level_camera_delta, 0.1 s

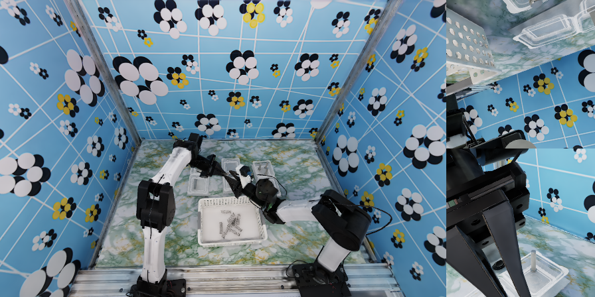R 33 682 445, -74 3 67, 67 3 74, 30. L 6 697 464, 82 57 -9, 30 -29 91, 11. Camera 878, 1 75 66, 100 -1 0

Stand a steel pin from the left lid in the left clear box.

R498499501500500500501 L500500500500500500489
